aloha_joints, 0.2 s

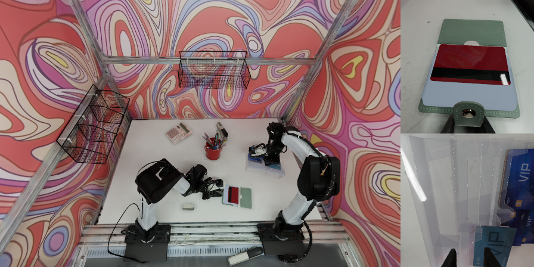R joints 0 101 79 -69 0 -74, 313 -301 105, -3 1 -100, 96 -27 -3, 26. L joints -45 111 35 32 43 32, 184 -41 13, -10 -85 -51, -99 11 2, 21. Camera -124 74 888, 63 -1 -77, -2 -100 1
[-0.785, 1.930, 0.607, 0.560, 0.746, 0.566, 0.23, -0.002, 1.762, 1.376, -1.208, 0.001, -1.300, 0.29]

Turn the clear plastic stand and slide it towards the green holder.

[-0.785, 1.930, 0.607, 0.560, 0.746, 0.566, 0.15, -0.004, 1.783, 1.414, -1.292, -0.018, -1.303, 0.30]
